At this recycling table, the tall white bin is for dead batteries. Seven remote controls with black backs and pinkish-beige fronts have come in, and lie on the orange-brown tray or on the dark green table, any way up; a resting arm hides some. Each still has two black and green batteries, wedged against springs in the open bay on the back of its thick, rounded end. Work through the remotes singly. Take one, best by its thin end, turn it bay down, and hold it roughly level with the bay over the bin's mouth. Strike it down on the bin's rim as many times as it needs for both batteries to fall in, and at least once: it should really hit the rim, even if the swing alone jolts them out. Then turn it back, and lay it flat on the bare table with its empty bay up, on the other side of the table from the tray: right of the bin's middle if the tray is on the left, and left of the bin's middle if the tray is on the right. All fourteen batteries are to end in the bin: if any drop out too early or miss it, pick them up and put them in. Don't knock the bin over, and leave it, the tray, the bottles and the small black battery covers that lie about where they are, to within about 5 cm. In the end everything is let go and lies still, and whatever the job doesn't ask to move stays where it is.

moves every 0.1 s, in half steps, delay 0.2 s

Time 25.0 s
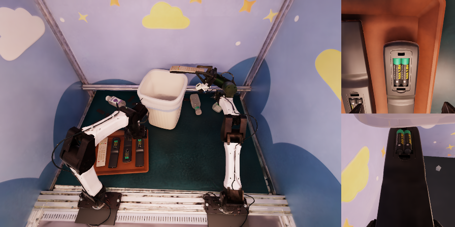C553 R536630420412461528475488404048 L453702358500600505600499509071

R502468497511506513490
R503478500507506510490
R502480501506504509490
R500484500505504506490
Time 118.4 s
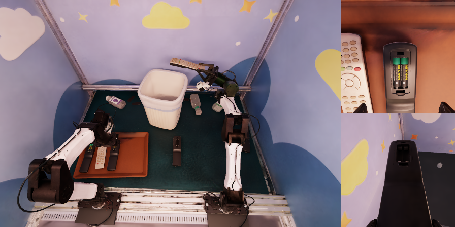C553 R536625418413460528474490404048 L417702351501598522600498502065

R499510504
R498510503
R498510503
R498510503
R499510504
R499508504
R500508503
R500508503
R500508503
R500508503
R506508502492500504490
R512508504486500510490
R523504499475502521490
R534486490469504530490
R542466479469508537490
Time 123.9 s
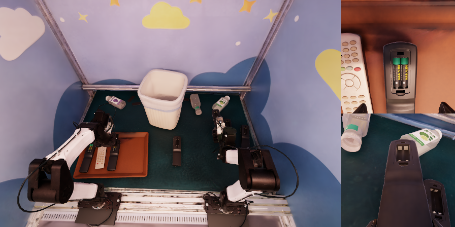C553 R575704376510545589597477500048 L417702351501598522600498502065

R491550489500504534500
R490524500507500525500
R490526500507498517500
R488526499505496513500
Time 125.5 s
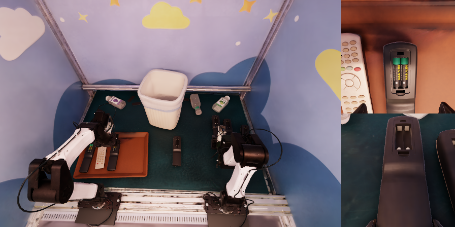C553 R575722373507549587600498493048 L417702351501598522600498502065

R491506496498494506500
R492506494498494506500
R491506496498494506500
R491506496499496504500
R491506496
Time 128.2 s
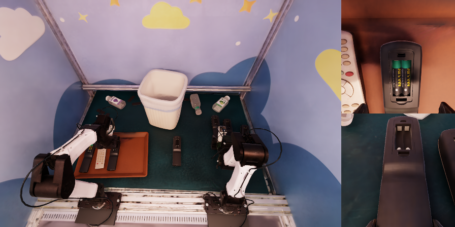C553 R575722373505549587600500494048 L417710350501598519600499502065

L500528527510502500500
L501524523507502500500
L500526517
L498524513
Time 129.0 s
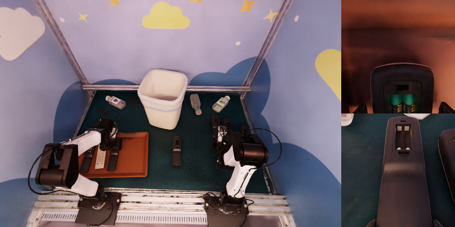C553 R575722373505549587600500494048 L417720354501598521600498501065

R500504497 L498516506
L499512504
L499506504
L498504503
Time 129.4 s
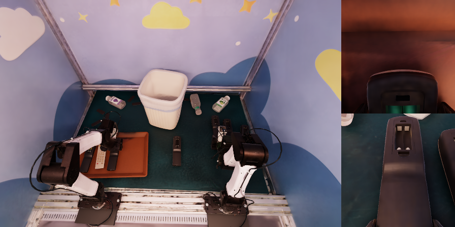C553 R575722373505549587600500494048 L417722354501598521600498501065

R498504499 L498504503
R498504499 L498504503
R500504497 L498504503
L499504504
L499504504
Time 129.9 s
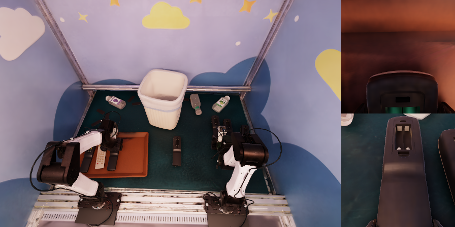C553 R575722373505549587600500494048 L417722355501598521600498501065

R498496499497498500514 L499504502500500500460
R498488499497498500514 L500504503501500498460
R497472500498498499510 L500504500500500500460
R496460502 L500504500500500500460
R483436503507492493500 L500504500500500500460
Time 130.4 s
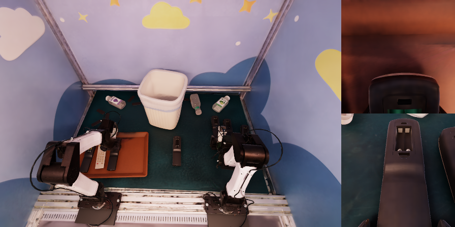C553 R575722372504550586600501495062 L416722355501597522600499501049

R475412507518486488500 L500504500
R460398508530478482500 L500496500
R451396510538472478500 L500488500
R444402507542468476500 L505470503501498498490
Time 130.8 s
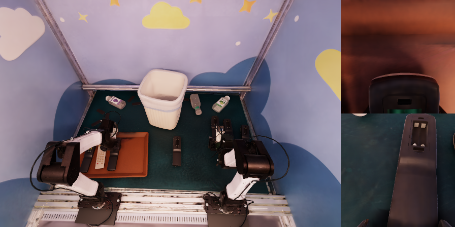C553 R569719369499555583600499502062 L416722355501597522600499501049

R439402506546466474500 L508454506504494498490
R439396506553464474508 L523430512512486494490
R437386509560464474508 L536410521521476488490
R439378510565466475508 L552406527530468482490
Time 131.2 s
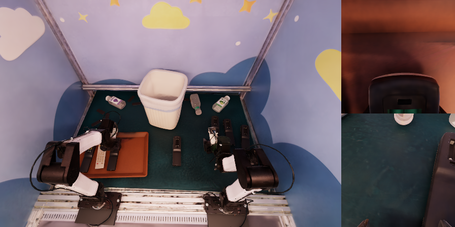C553 R558714365486551585597490522064 L417721355501598521600498501049

R436370511568466477505 L560412530533462477490
R436362511571466480507 L562424527533458474490
R437362509570468481500 L560428530534456473490
R437362509570470484500 L558426529537454472490
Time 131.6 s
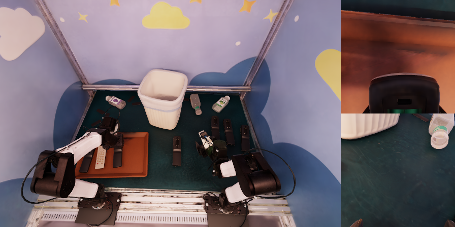C553 R546709361471542586588476541075 L425711357506594533599490512049

R437360506569470486500 L556422528538452471490
R438362505567470489500 L553416528540452472490
R437360502567470489500 L550412530541452473490
R436362501567470492500 L546406533542450476490
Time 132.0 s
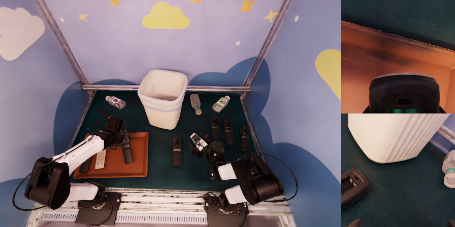C553 R533700359456531585575460553078 L435704359509588547594476525049

R432360498567470492500 L544400534543448474490
R431356500571468494500 L544392539546446474490
R430352499572468495500 L543382546550444472490
R430356499571470497500 L543384546548444470490
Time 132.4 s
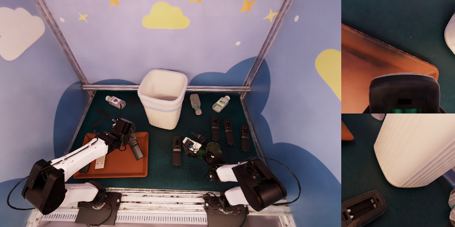C553 R522694354442523578559446560078 L444697361506580560586465537049

R426358497571470497500 L543392543547446469490
R427360499571470497500 L546398535546448467490
R429364503570472498500 L546398528544450465490
R454386509558484502500 L530414524537462472490
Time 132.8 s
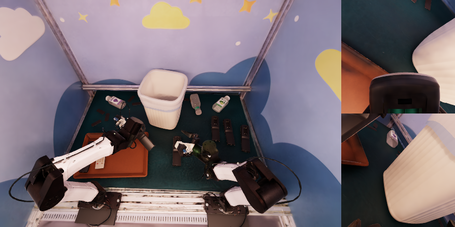C553 R509685351427513567542431559078 L453686365500567574573449546049

R479410509543494506500 L527414521535466471490
R499422512535502510500 L524420515533468472490
R504424515531504512500 L531420512531472470490
R506424516528504513500 L525430510526478477490
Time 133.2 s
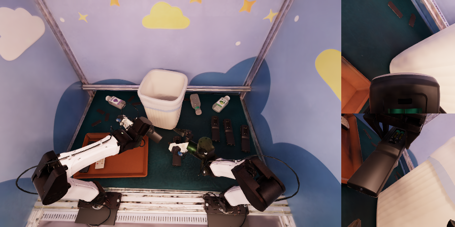C553 R501679350420508559531421553078 L460679368495557582560436548049

R506424516527506514500 L516436509523480477490
R506428516526506516500 L513440507521482481490
R506438512522506513500 L519440504521484481490
R507450507517504510500 L519440504520486482490
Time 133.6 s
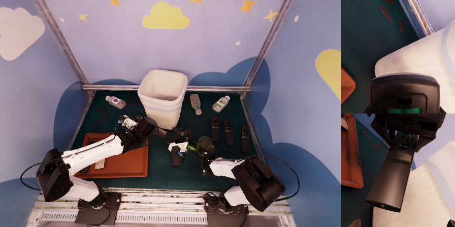C553 R500676350419505559531419550078 L464675368494551586550428547049

R507466505511504508500 L515444503519488484490
R505476503508504506500 L512446504519488484490
R503488502 L512446504519488484490
R503498502 L515446503519488484490
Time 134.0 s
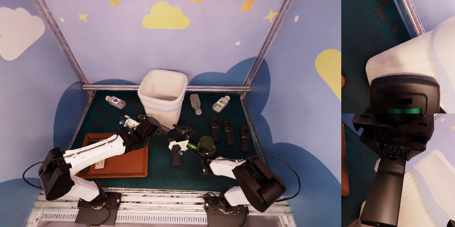C553 R500670351419497559535417543078 L467672368493548588545423545049

L511448505515490486490
R502504501 L507452505514490488490
R500506500 L502456504511492491490
R500506500 L500460503512492494490
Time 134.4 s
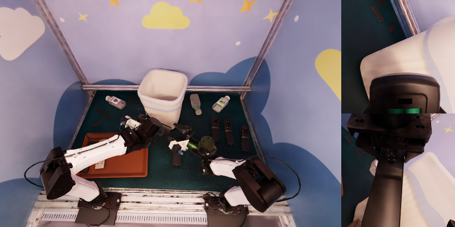C553 R501669351420495560536416541078 L469670368493545589541420544049

R500506500 L500462503512494494490
R500504500 L500462503512494494490
R500504500 L502466501509496494490
R500506500 L502474501506496495490
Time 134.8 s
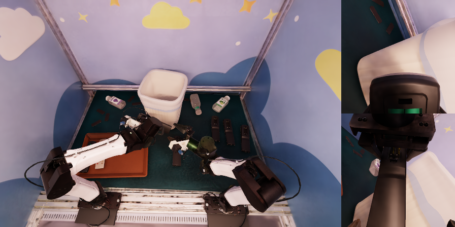C553 R501669351420495560537417541078 L469669368492544590540419543049

R500506500 L500484500
R500504500 L498494499
R500504500 L497500498
R500504500
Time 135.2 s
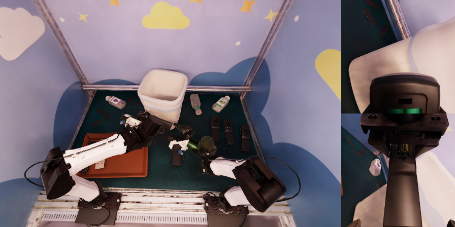C553 R501669351420495560537417541078 L469665369492541591537416541049

R500504500
R498504499
hold
hold
hold
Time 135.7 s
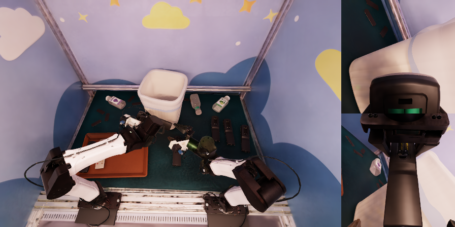C553 R501669351420495560536417541078 L469665369491541591537416541049

hold
R484506518500498503500
R474508536
R467508546502498504500
R469496540505498506500
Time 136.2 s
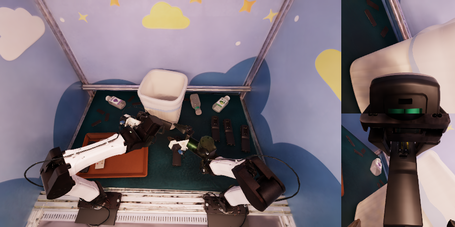C553 R500670353420496560536417543078 L469665369491541591537417541049

R473486530510498507500
R475484524508498506500
R479486519507498505500
R480490515507498505500
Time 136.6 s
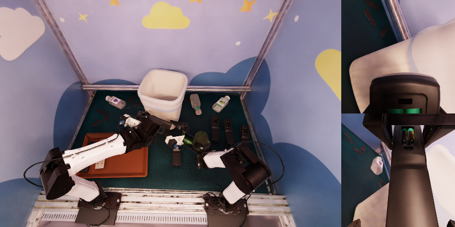C553 R496673360420496561537418543078 L469665369491541591537416541049

R481494513
R484498508
R486494510503500502494
R485492511503500502494
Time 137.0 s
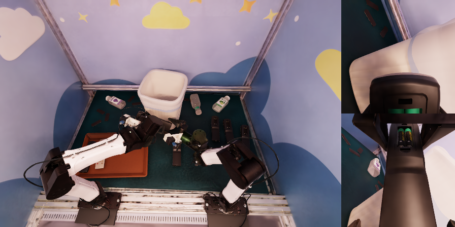C553 R494672362420495560537418543078 L469665369491541591537416541049

R483494513
R487500508
R490504503
R492504501
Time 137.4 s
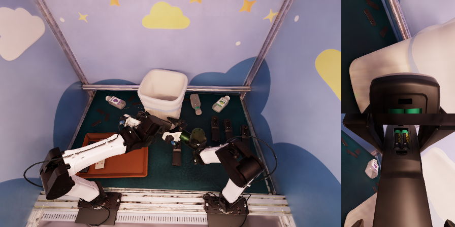C553 R493671364420493560538417542073 L469665369492541591537416541049

R492504501
R492504501
R494502501
R497496500
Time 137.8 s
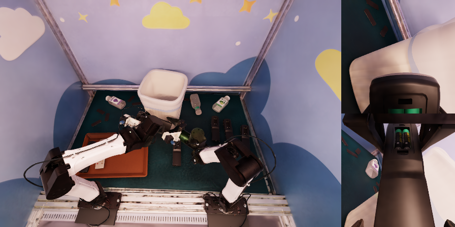C553 R492672364420494560538418542073 L469665369492541591537416541049

R499492502
R500494500
hold
hold
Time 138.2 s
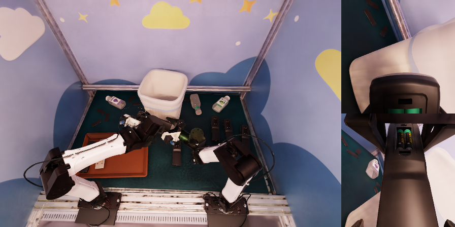C553 R492672364420493560538417542073 L469665369492541591537416541049

hold
hold
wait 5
R500502500500500500460
R500502500500500500460
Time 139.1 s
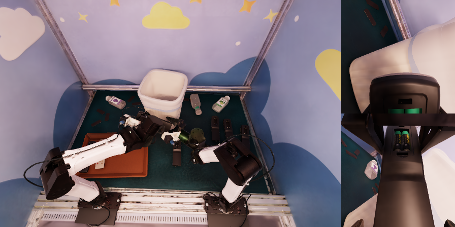C553 R492671364420493560538417541073 L469665369492541591537417541049

R500502500500500500460
R500500500500500500460
R500502500500500500460
R500502500500500500460
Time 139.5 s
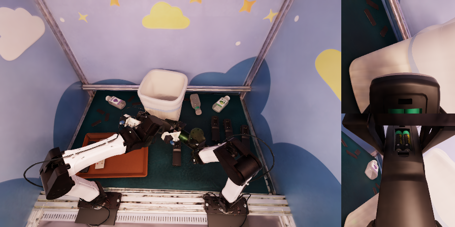C553 R492671364420493560538417541048 L469665369492541591536416541049

L500502500499500502522
L500502500500500500522
L500502500500500500520
hold
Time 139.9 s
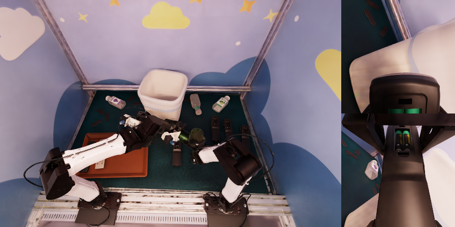C553 R492672364420493560538417541048 L469665369492541591537416541060

R501494498
R501496498
R501496498 L501492481500500500506
R501496498 L505484462500500500506
R501496498 L505474437
R501496498 L499462426
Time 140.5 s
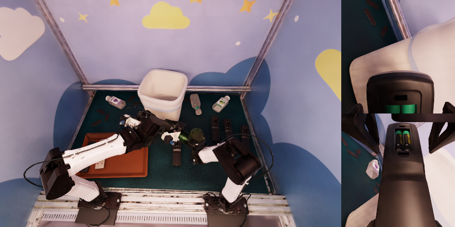C553 R492672364420493560538418542048 L470665368492541591537417541074

R506490499504500501490 L482464433498496503500
R510484500506502502490 L466466444497496505500
R518468498510504503490 L437486460487502511500
R526452499518504503490 L421502466481508516500
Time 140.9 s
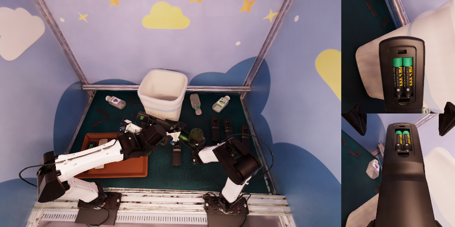C553 R492672364420494560538418542048 L472662356496543590539417541075

R541428497528508505490 L415524471475516521500
R551414497534510507490 L414544476469524530500
R556408493539510508490 L422558481467528533500
R554402490543510506490 L430562482464532533500
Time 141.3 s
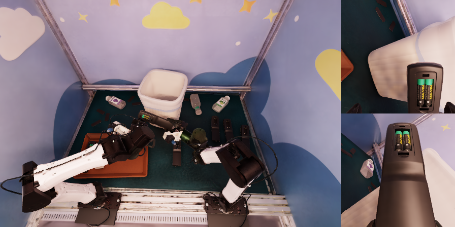C553 R495668364422490562540416536048 L461660351498548588542421544075

R554400487545510505490 L435562481464534533500
R553402484546510504490 L438562483464536533500
R554404482547510499490 L438562483466538534496
R554408482548510498490 L440562484464538533500
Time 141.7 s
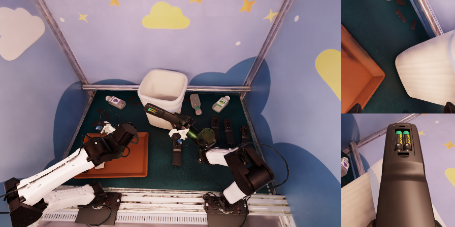C553 R504656364427477564545413519048 L447667349500560580556434550075

R553408481551510494490 L440558484464538533495
R550408482553512491490 L440556484462538532500
R544408490556512486490 L440556484461538531495
R541402495559512483490 L438554483460538528500
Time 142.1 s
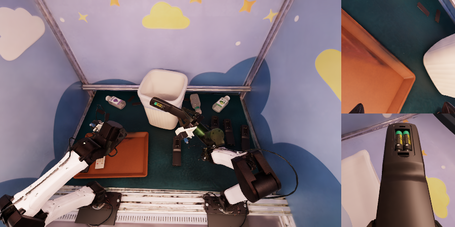C553 R512644363430464562544410498048 L434674348499572570570451552071

R535404510561510480490 L438552483460538525500
R528414520560508474490 L439554486458540524500
R518436540555506468490 L442554485458542521500
R513460558548506463490 L442550485459542520500
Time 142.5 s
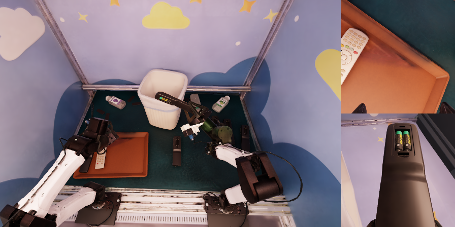C553 R519632364431454556537411472048 L421680347496582557581470550067

R509482573542504461490 L442544488462544515500
R507494579540502462490 L441538490465544512500
R508502582537502462490 L440532491467544508500
R511508581536500464490 L440528494468546507500
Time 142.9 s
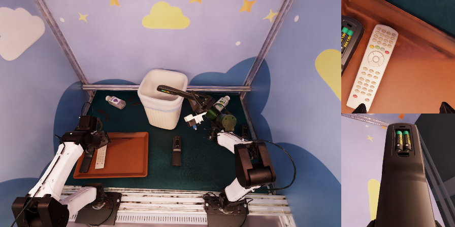C553 R522625374425453546522416450048 L409689345494592538589488543067

R519506580538502464490 L439526496470546503500
R526506580540502465490 L436528496472548502500
R530504575542506466490 L435528495474548499500
R532502569545506468490 L436528493475548497500
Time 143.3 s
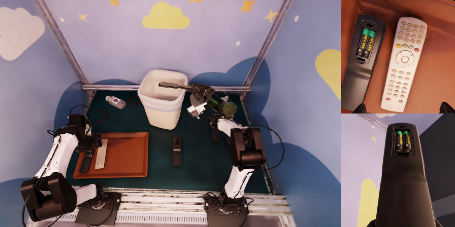C553 R524625387417458537508425434048 L396695343495597522596498529067

R532500565545508471490 L445524495479544495500
R534498566546510474490 L455520497482540494500
R536500567545514478490 L468512500487532493500
R533500570546516481490 L477508501492526494500
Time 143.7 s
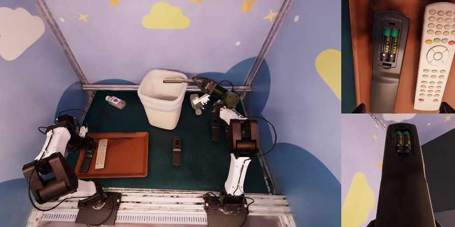C553 R529624397412463529497443418048 L385700342498599510599500511067

R528504571542518486490 L490502500495518494500
R524508569537518490490 L496500502497510493500
R522510562529516494490 L502498504497506493500
R517510549517514497490 L502498504497502493500
